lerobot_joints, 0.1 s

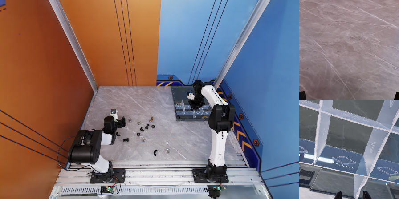R joints 2 129 117 -78 -1 -13, 433 -284 97, -1 1 -100, 26 -96 -1, 26. L joints 0 91 20 44 -1 2, 377 305 70, 90 1 -44, -1 -100 -5, 95. Camera -123 56 875, 65 0 -76, 0 -100 0
{"right_j1.pos": 2.4, "right_j2.pos": 129.1, "right_j3.pos": 117.2, "right_j4.pos": -78.3, "right_j5.pos": -1.0, "right_j6.pos": -13.4, "right_grip.pos": 27, "left_j1.pos": -0.2, "left_j2.pos": 90.6, "left_j3.pos": 20.3, "left_j4.pos": 44.5, "left_j5.pos": -0.9, "left_j6.pos": 2.0, "left_grip.pos": 99}

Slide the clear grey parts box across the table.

{"right_j1.pos": 1.1, "right_j2.pos": 125.3, "right_j3.pos": 114.1, "right_j4.pos": -78.1, "right_j5.pos": -0.6, "right_j6.pos": -6.9, "right_grip.pos": 28, "left_j1.pos": -0.2, "left_j2.pos": 90.6, "left_j3.pos": 20.3, "left_j4.pos": 44.5, "left_j5.pos": -0.9, "left_j6.pos": 2.0, "left_grip.pos": 99}
